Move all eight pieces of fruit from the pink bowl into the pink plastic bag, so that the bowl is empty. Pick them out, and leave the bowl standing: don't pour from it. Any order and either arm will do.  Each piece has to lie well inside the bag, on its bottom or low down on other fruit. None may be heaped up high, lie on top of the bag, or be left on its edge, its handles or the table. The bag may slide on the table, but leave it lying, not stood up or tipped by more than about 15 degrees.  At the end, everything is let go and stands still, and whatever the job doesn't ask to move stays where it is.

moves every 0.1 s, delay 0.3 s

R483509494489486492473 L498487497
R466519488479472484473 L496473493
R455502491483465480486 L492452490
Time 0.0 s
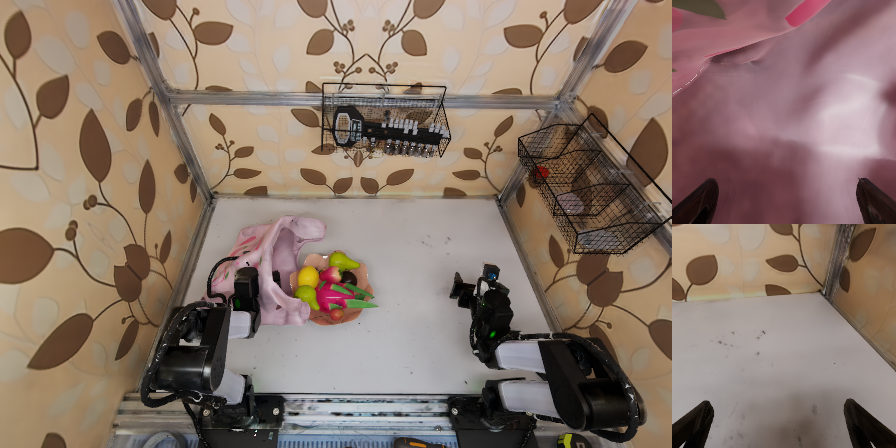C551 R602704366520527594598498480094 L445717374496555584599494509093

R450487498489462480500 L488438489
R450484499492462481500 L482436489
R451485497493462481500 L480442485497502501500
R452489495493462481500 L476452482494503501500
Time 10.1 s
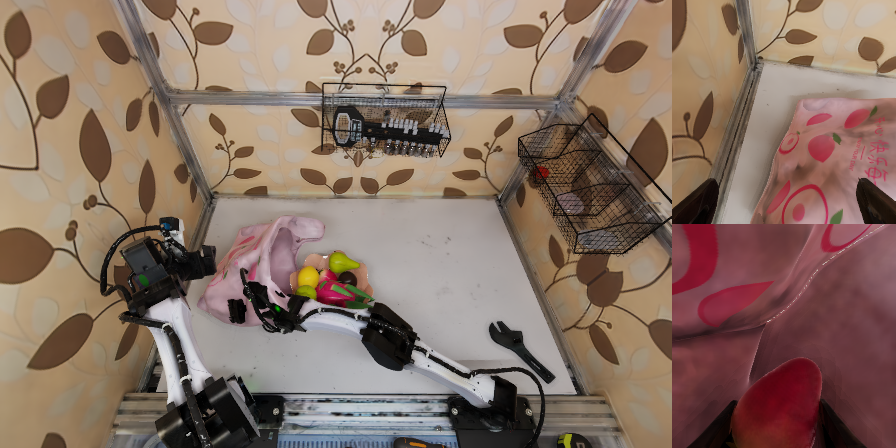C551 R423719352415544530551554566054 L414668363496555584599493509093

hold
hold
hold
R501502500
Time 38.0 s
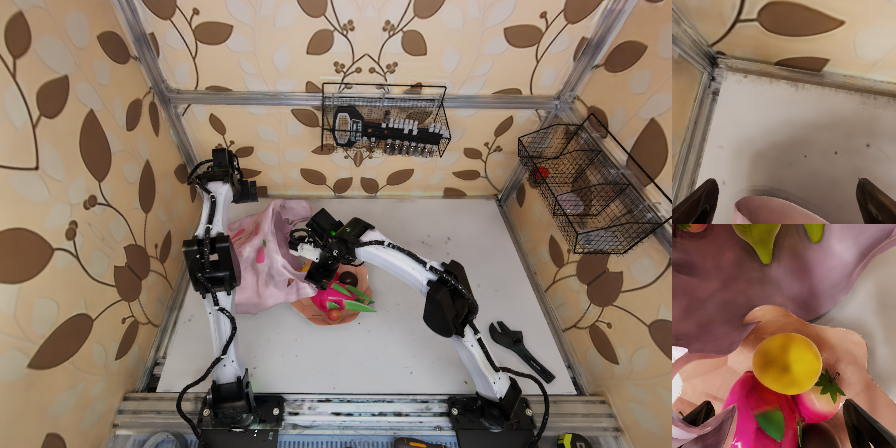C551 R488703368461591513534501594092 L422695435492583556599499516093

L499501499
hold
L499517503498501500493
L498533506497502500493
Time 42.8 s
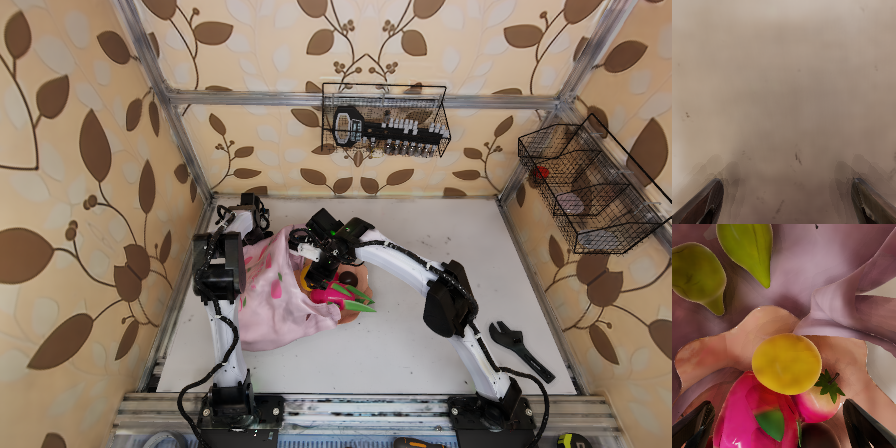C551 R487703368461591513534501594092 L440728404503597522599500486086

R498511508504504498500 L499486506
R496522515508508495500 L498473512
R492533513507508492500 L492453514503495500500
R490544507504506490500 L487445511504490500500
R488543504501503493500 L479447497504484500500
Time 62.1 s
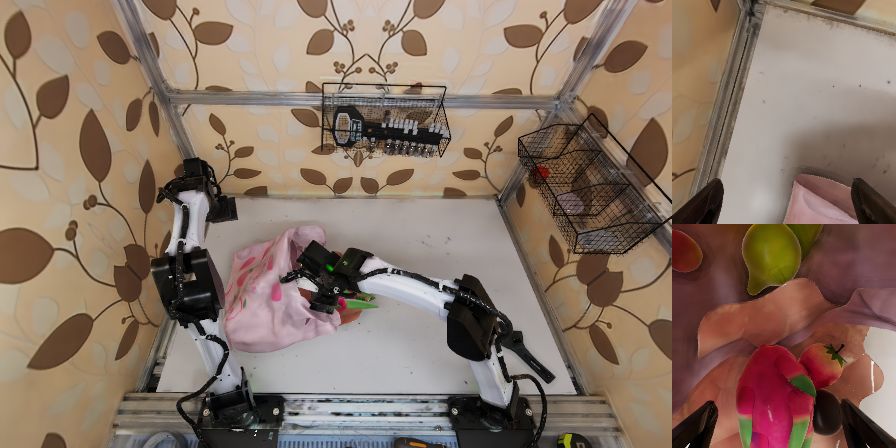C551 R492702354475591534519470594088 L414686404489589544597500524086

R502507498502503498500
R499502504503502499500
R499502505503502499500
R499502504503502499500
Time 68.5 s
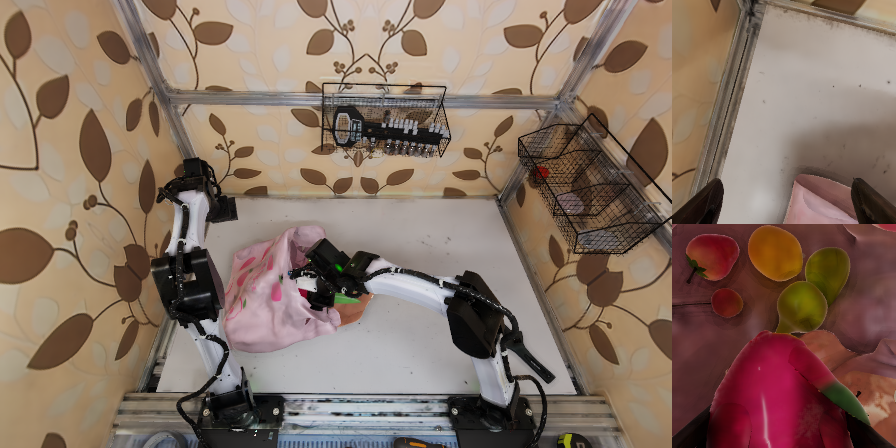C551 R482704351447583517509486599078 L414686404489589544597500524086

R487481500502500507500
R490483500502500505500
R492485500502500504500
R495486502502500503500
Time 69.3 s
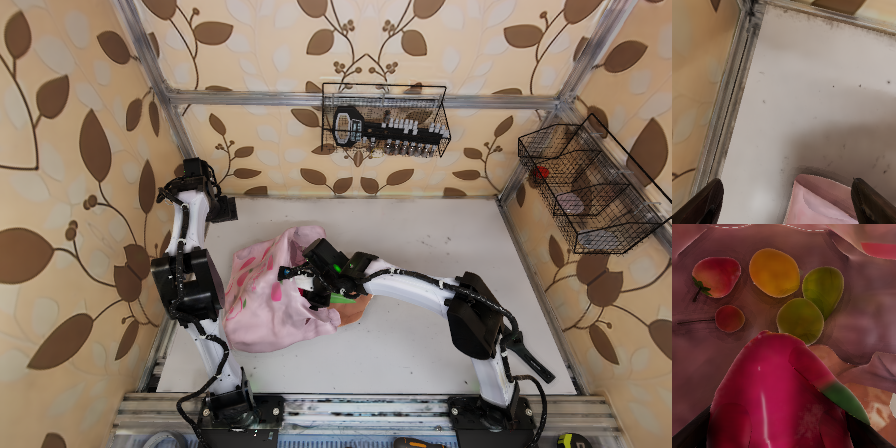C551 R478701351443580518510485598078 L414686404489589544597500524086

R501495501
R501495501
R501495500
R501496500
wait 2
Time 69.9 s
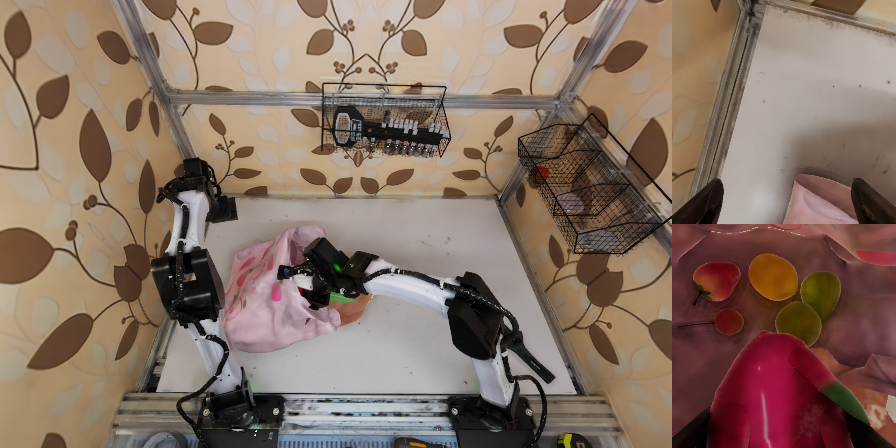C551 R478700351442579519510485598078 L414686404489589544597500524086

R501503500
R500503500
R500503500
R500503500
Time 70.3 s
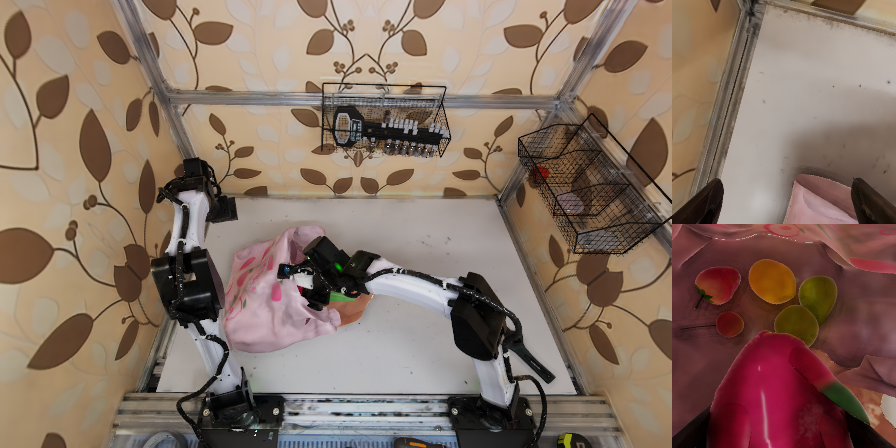C551 R478698351441579519511484598078 L414686404489589544597500524086

R500503500
R500503500
R500503500
R501503500
R494503499499501497500
R488503497498502495500
R472502499502502496500
R461510497504501496500
R455522497507501496500
R453528500509500497500
R458535503510501498500
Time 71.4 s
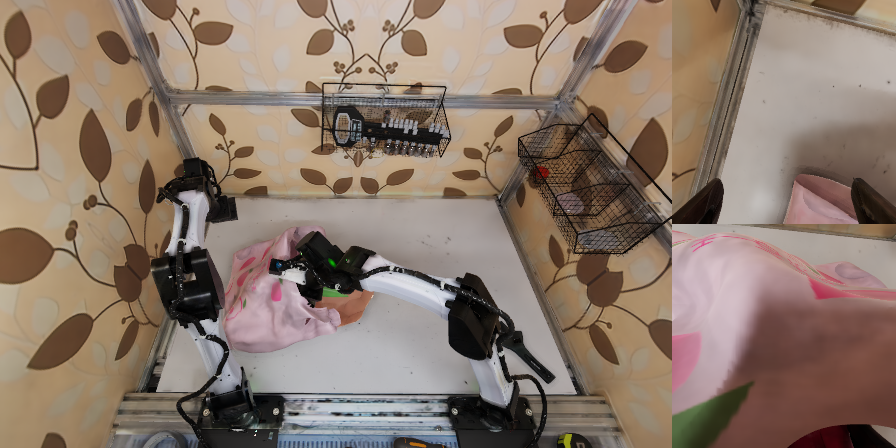C551 R471692352438576521510481598078 L414686404489589544597500524086

R461537505510501501500
R471541504507501500500
R478543503504501500500
R485539503502502498500
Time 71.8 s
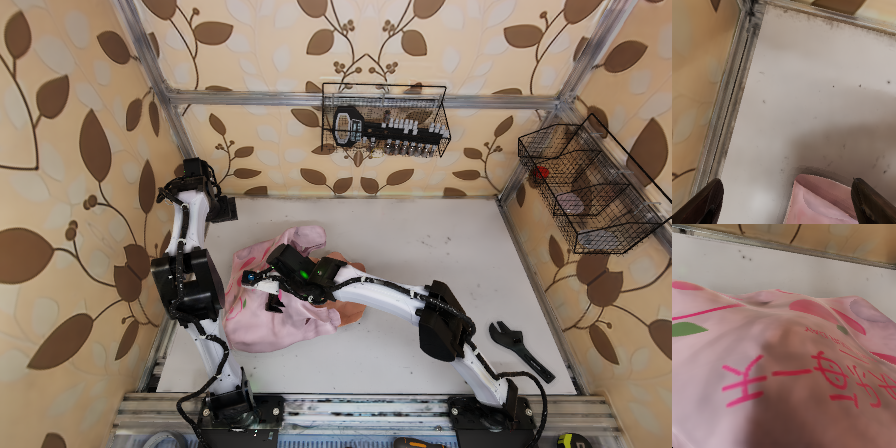C551 R455698349437574524507474596078 L414686404489589544597500524086

R489535502501502497500
R489529502501502497500
R491531500500502495500
R492533499499502494500
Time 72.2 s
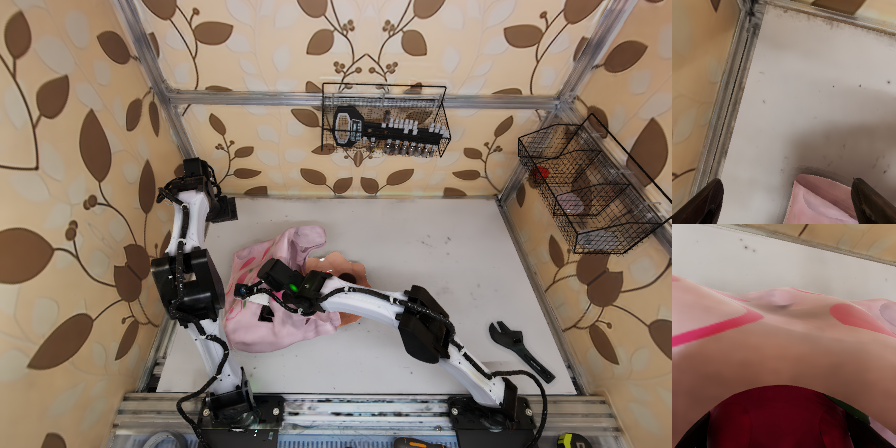C551 R449708348437574525506472596078 L414686404489589544597500524086

R494535498498502493500
R494533498498502493500
R492527499499502495500
R496522500500503496514
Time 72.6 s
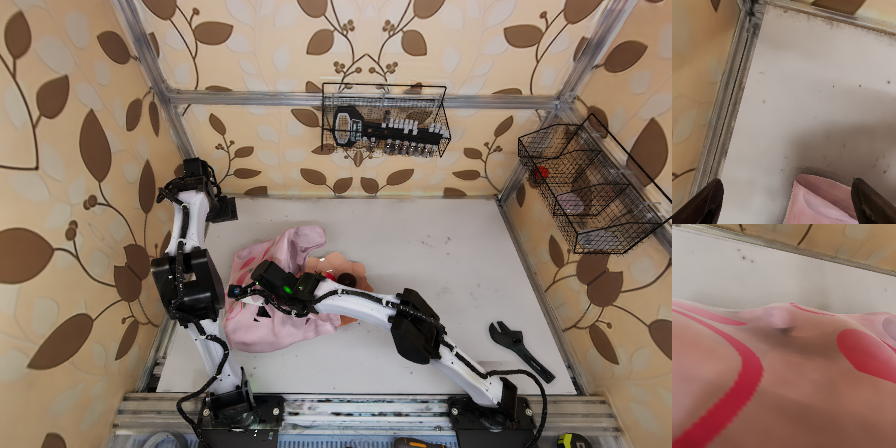C551 R445710349436572526505471596078 L414686404489589544597500524086

R500520500500503496514
R503520500499503496509
R504520501499503496500
R504520501499503496500
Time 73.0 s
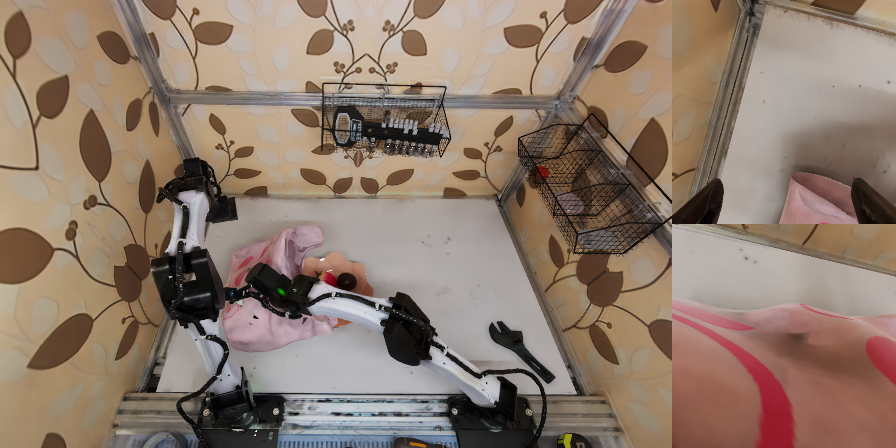C551 R441712348436573525504471596087 L414686404489589544597500524086

R504520501499503496500
R504519501499503496500
R503518500499502496500
R502513499500501497500
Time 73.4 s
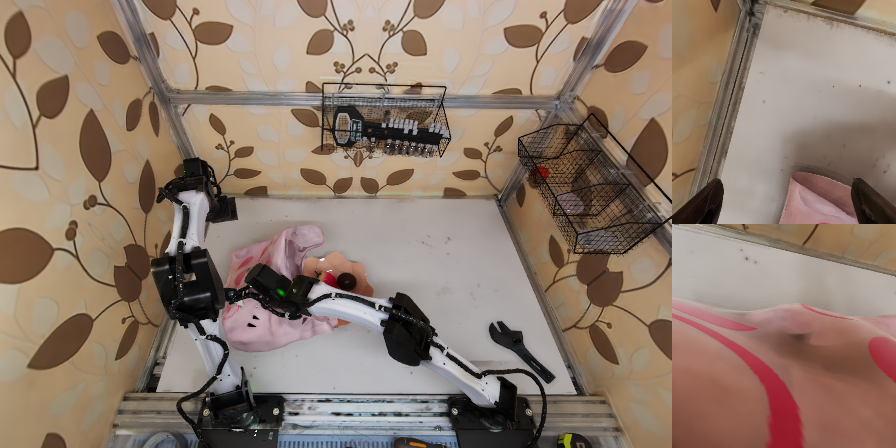C551 R441712348436573525505471596091 L414686404489589544597500524086

R501507498
R501505498
R501503498
R501501498
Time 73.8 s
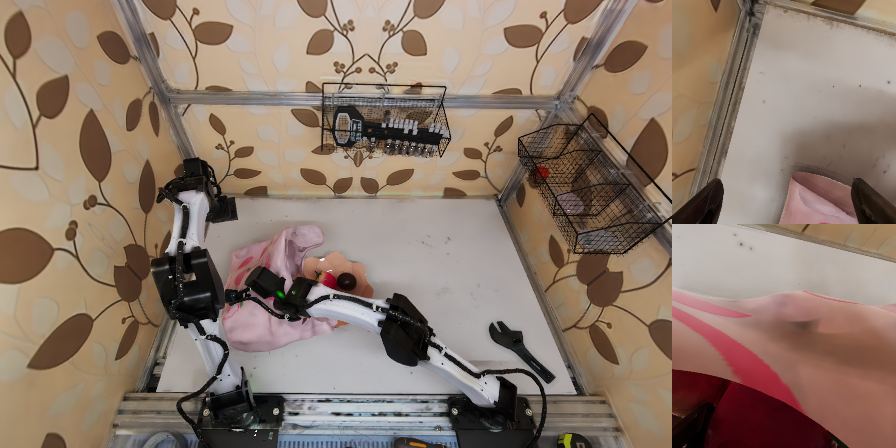C551 R442716349439574527507471595091 L414686404489589544597500524086

R501501498
hold
hold
hold
hold
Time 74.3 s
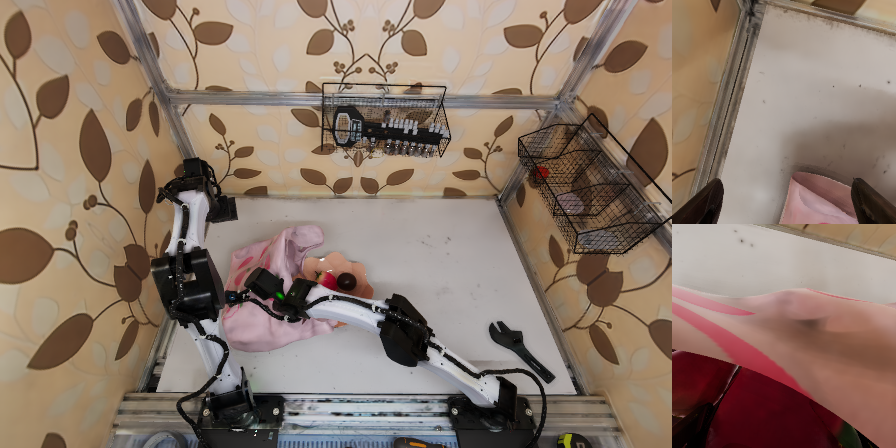C551 R442717349439575527507471595091 L414686404489589544597500524086

hold
R507491500500500501500
R514481499501500503500
R533469499500503500500
R549454500500506497500
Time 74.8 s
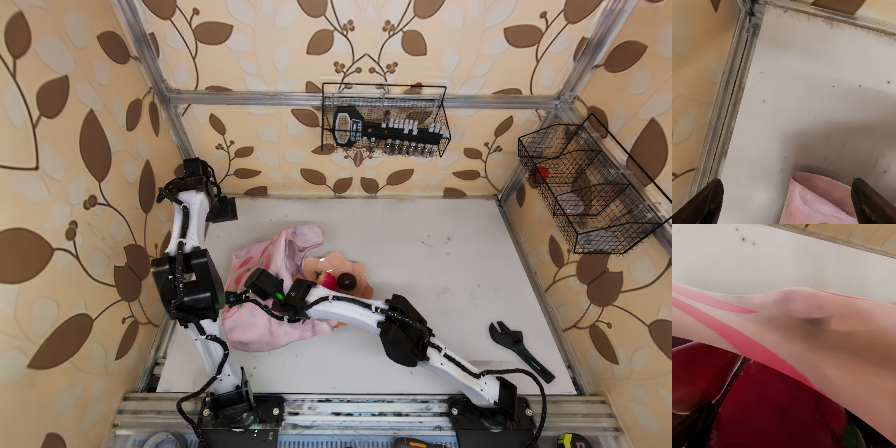C551 R442718348440575527506471596091 L414686404489589544597500524086

R557449506500509496500
R561445514501512495500
R565448523502516495500
R568455527502518493500
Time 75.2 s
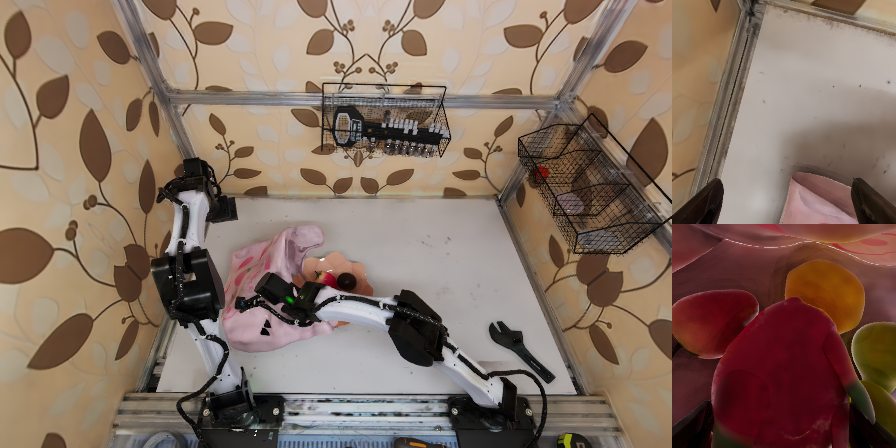C551 R453718344446580525505474596091 L414686404489589544597500524086

R572467528501521489495
R573474529500524487495
R569484531500526485492
R565491532500528483492
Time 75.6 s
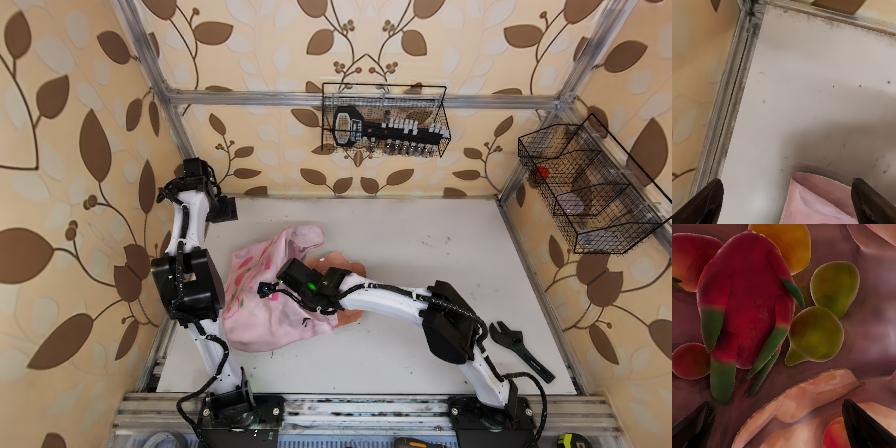C551 R470708348454584530513473595091 L414686404489589544597500524086

R549497531500525485492
R531500531502522489495
R514508526501515493500
R507514519500509495500
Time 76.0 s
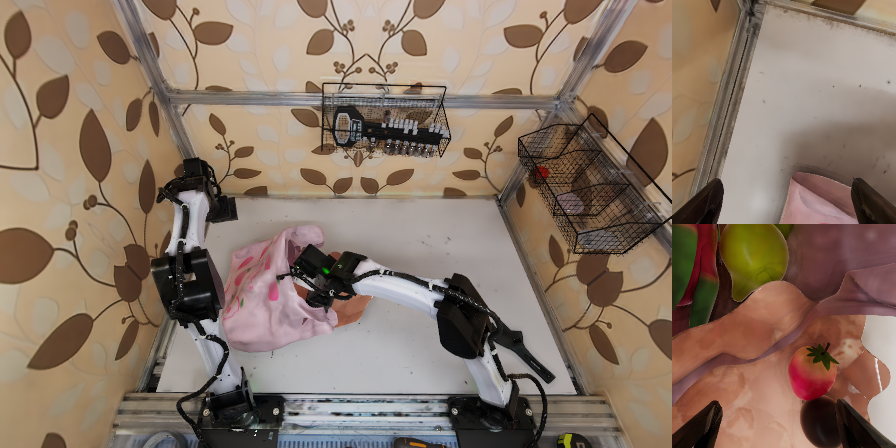C551 R491706358478590538532470590080 L414686404489589544597500524086

R505507512500506497500
R504497509501504499500
R504490508502504501500
R503489508503503501500
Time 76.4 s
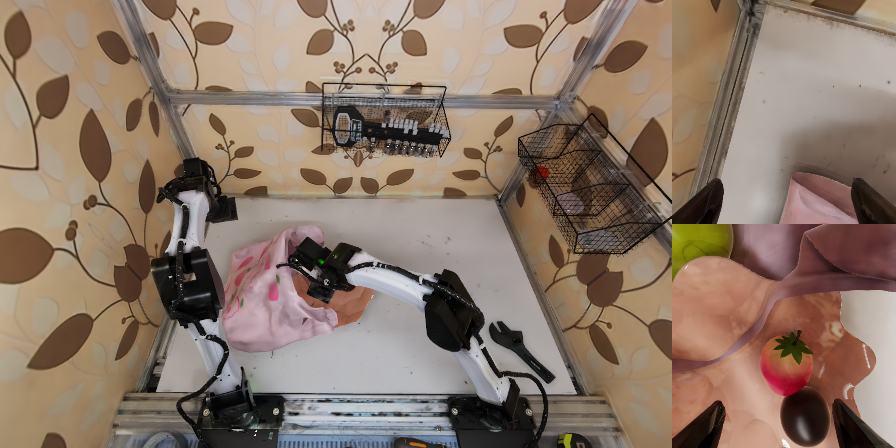C551 R494710365489591540540467586077 L414686404489589544597500524086

R504491507502503501500
R504491507502503501500
R504491507502503501500
R502491505502502501500
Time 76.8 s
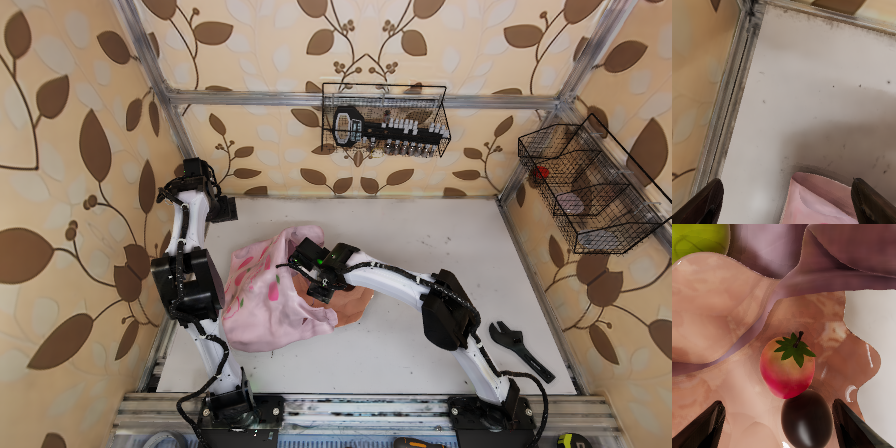C551 R494710365490591540540467586077 L414686404489589544597500524086

R501493502
R500495500
R500496499
R500496499
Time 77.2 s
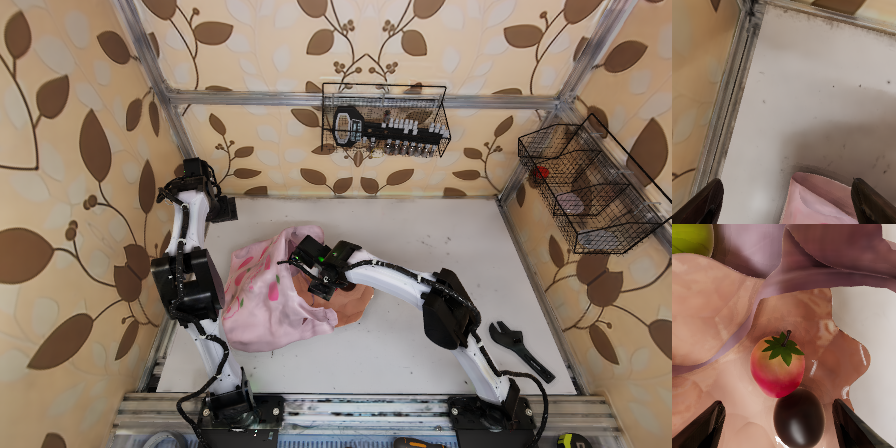C551 R495709367491591541543466584077 L414686404489589544597500524086

R500496499
R500496499
R500496499
R500496499
R500496499
R500497499
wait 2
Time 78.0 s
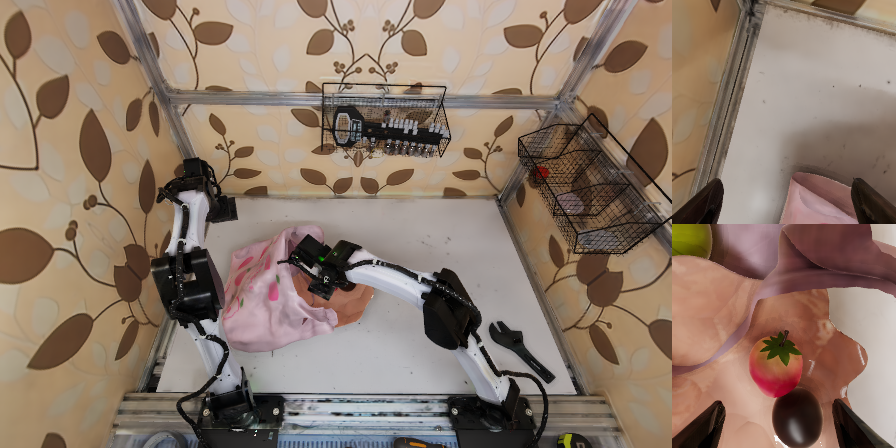C551 R495709367491591541543466584077 L414686404489589544597500524086

R500502499
R500502499
R500502499
R500502500
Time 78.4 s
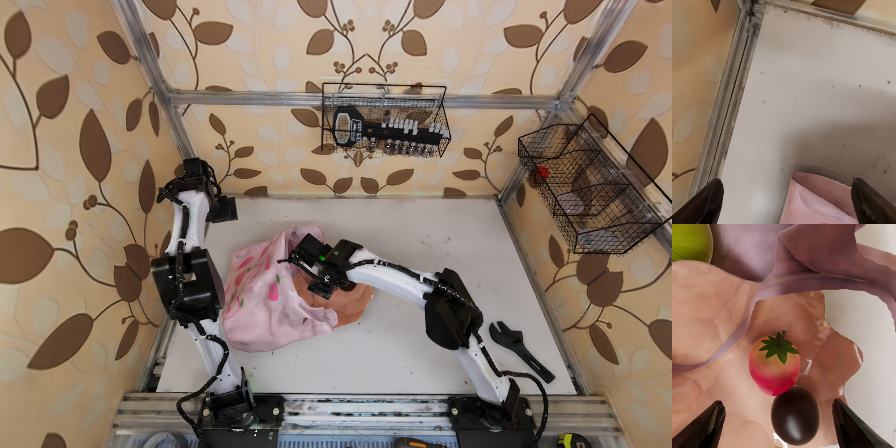C551 R495708367490590542543466584077 L414686404489589544597500524086

R500502500
R500502500
R500502500
R490512504498493504500
R480522508497487508500
R485532511496488507500
R493539514496492504500
R496540514497496501500
R496542513498498499500
R497541507497499498500
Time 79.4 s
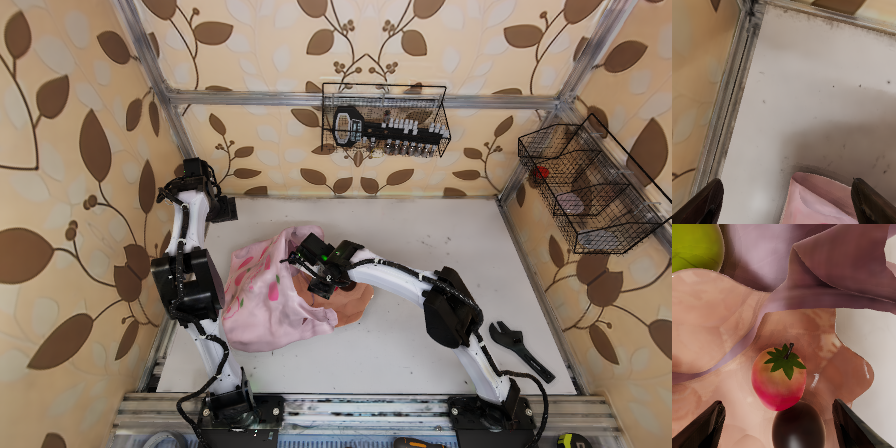C551 R493711369484590539539469587077 L414686404489589544597500524086

R499536503496499497500
R500528501496499498500
R499523501497499499500
R499519501
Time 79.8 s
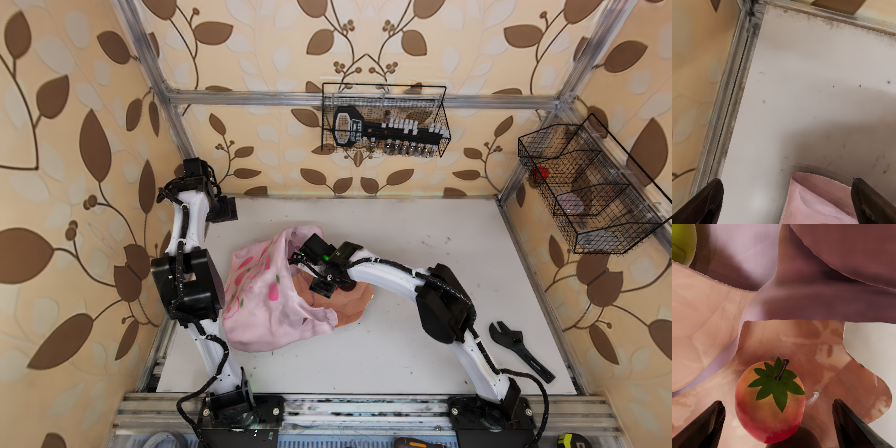C551 R493717372484591539538469587077 L414686404489589544597500524086

R498519501
R499519500497499499495
R499520500497499499495
R499518500498499499492
R499512500498499499492
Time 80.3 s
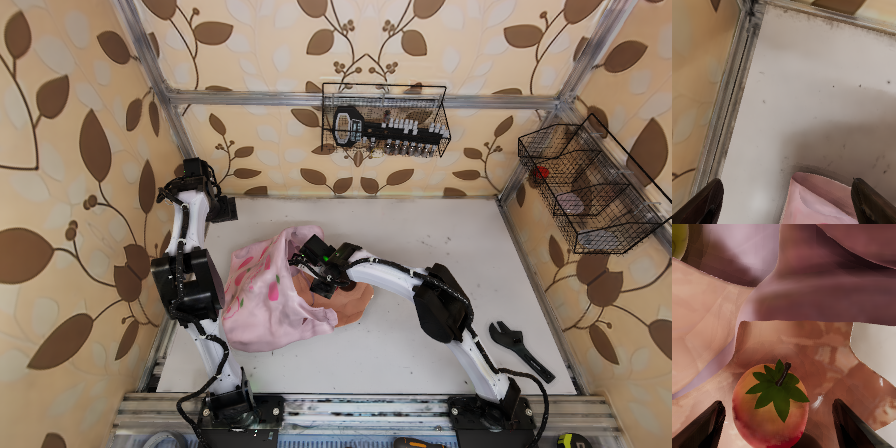C551 R494720373485591538538470587076 L414686404489589544597500524086

R499504500499499500492
R499500500500499500492
R499497501501500501492
R499498501501500500492
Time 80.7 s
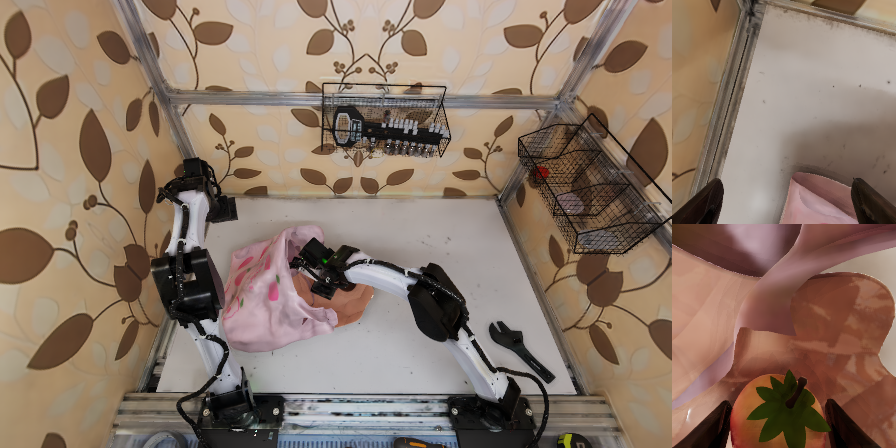C551 R494725373486592536537471588065 L414686404489589544597500524086

R500498500500500500492
R500498500500500500492
R500498500500500500492
R500498500500500500495
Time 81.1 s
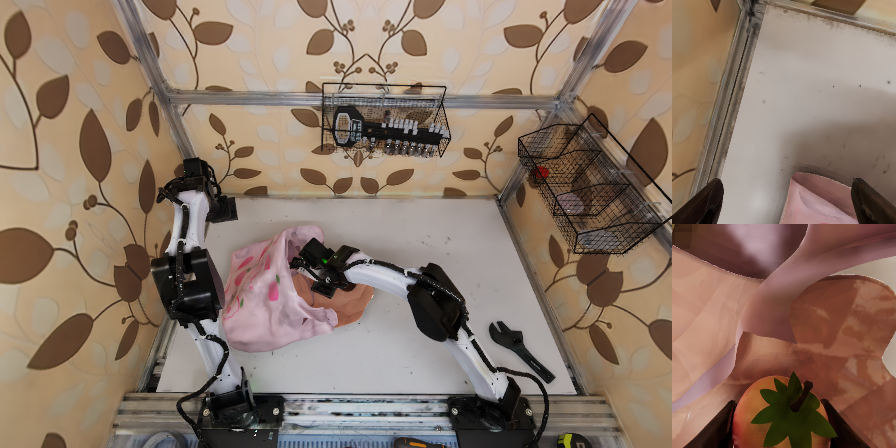C551 R493725373485592536537472588056 L414686404489589544597500524086

R500498500500500500495
R500498500500500500506
hold
R503486490497501496500
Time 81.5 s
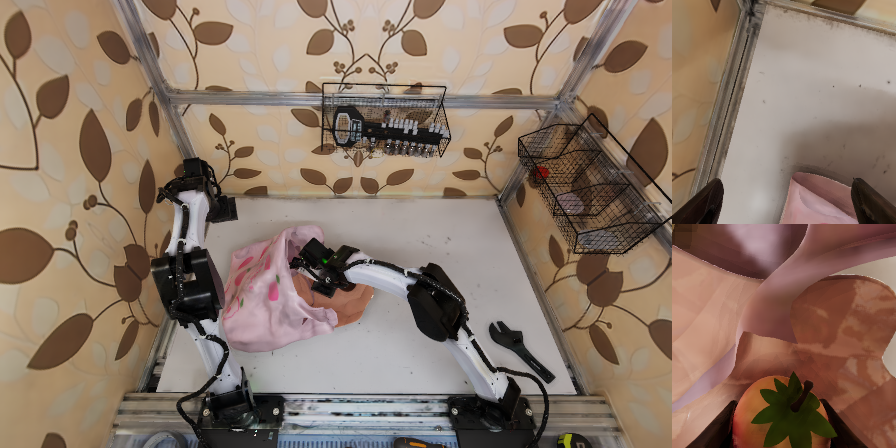C551 R493725373485592536537472588055 L414686404489589544597500524086

R506473480493502493500
R486448481496502507500
R467432482499502521500
R458429474501501534500
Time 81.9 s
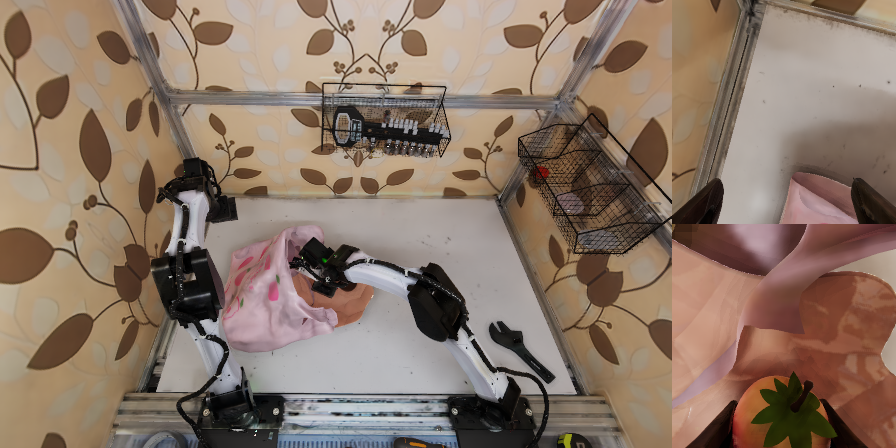C551 R494723372486593535537472589055 L414686404489589544597500524086

R451418470503501544500
R456431469505502541500
R458448472505503535500
R472481474502502520500
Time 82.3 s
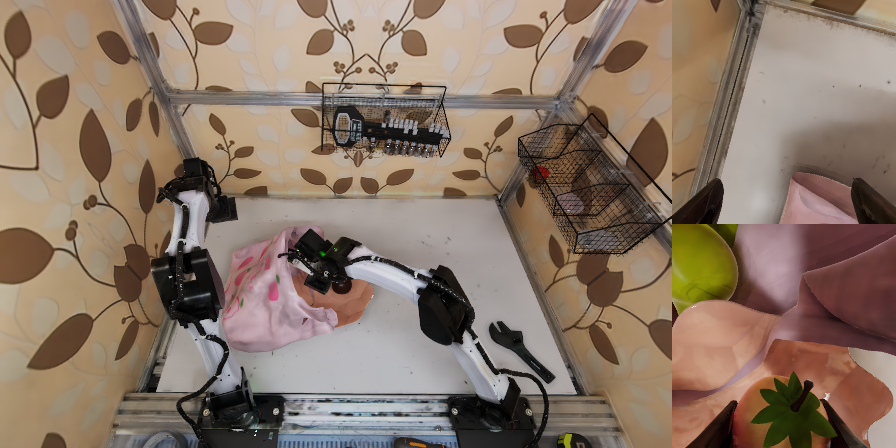C551 R487710367473591533541480589055 L414686404489589544597500524086

R487505474499500507500
R495505484499500503500
R497494493501501504500
R495487499502501506500
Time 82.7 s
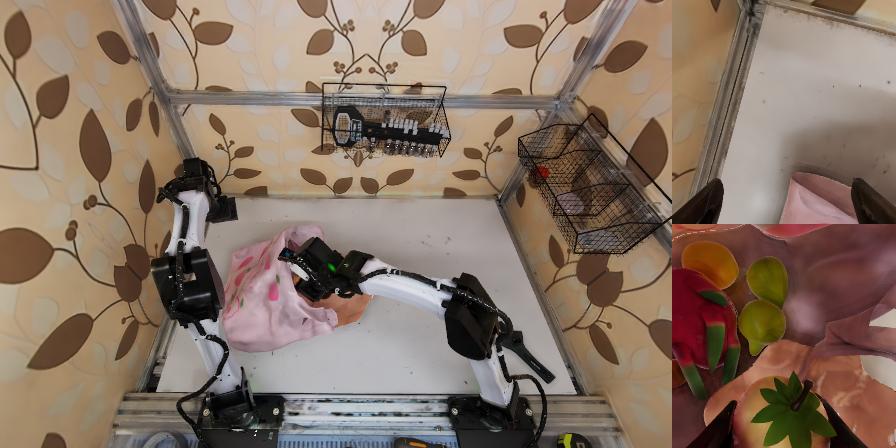C551 R479700357452580536546488588055 L414686404489589544597500524086

R495486500502501506500
R496486500502501506500
R496486499502501506500
R496486499502501505500
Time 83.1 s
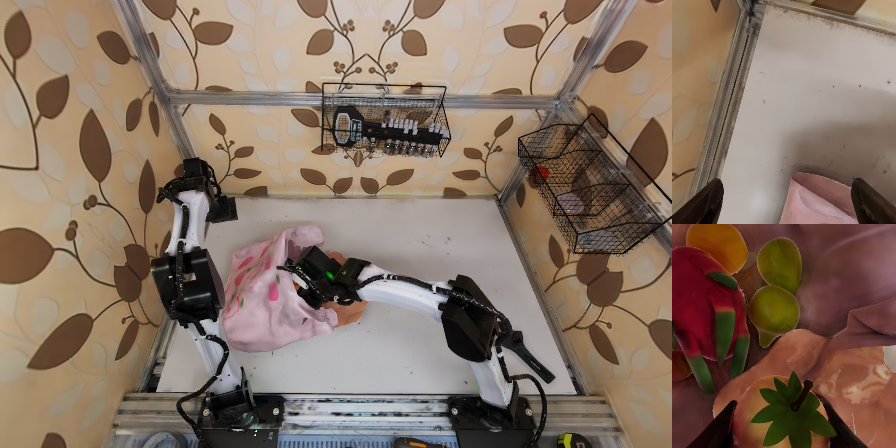C551 R479703355453582534545489589055 L414686404489589544597500524086

R496486499501501504500
R496489500501500503500
R498495500
R499499500
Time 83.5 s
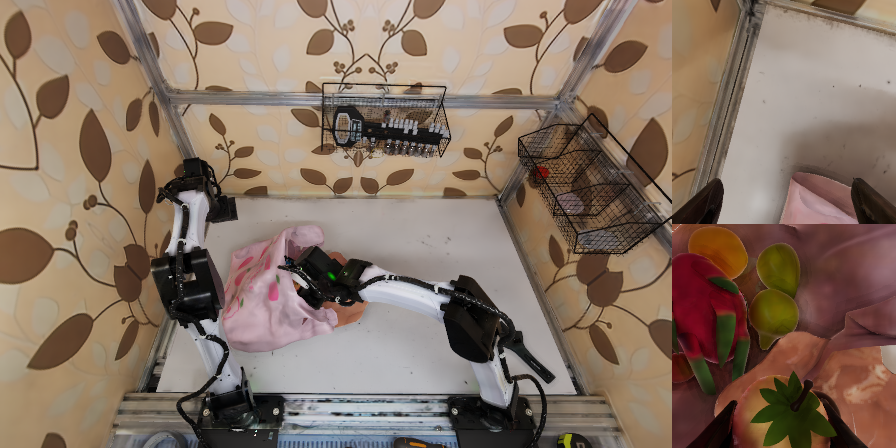C551 R479702355451580535546490588055 L414686404489589544597500524086

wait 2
R484496501500492507500
R468491501500485514500
R456485500499476522500
R449482498498471526500
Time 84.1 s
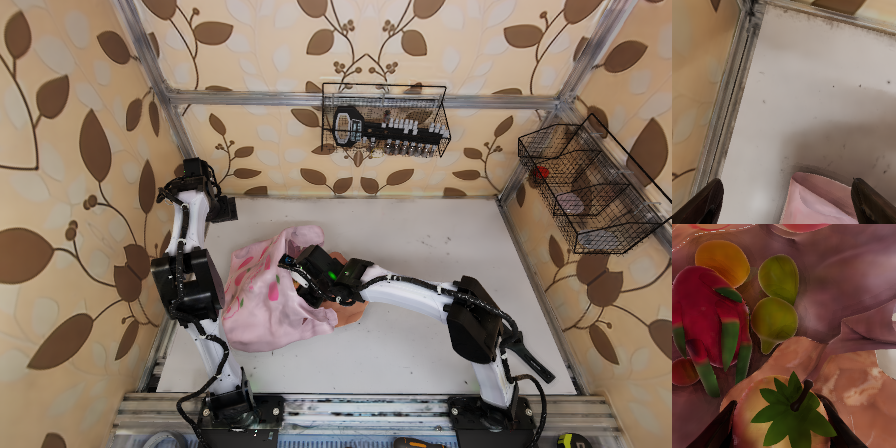C551 R478700354450579535546490588055 L414686404489589544597500524086

R448489501497469527500
R447497500497469526500
R445511501496471524500
R444519502495472522500
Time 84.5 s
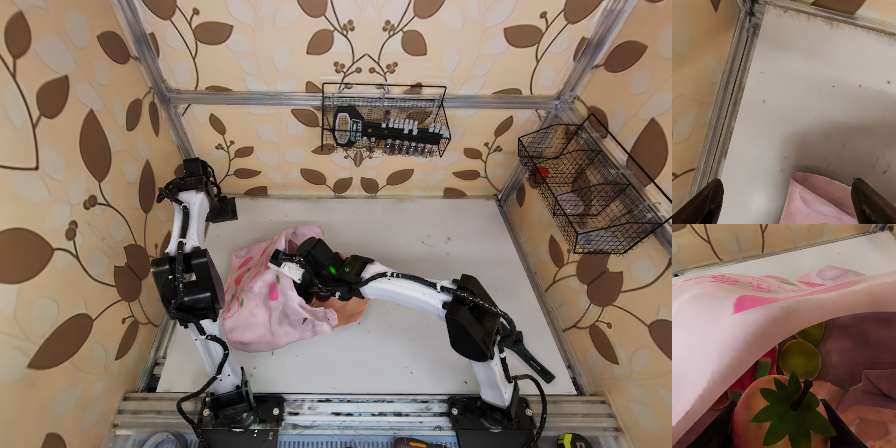C551 R467692353428566523530500595055 L414686404489589544597500524086

R450536509496481514500
R459549515496489506500
R471553517497495500500
R479552517498499497500
